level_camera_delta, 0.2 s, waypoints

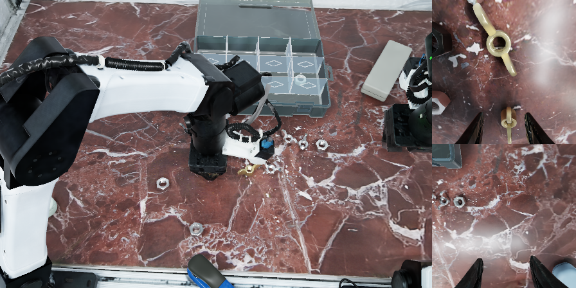R 316 567 356, 2 96 28, 100 -1 -5, 49. L -10 682 373, 3 100 -1, -6 -1 -100, 44. Camera 708, 0 85 53, 100 0 0

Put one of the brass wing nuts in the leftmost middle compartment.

R500500500500500500501 L488511497500498505501
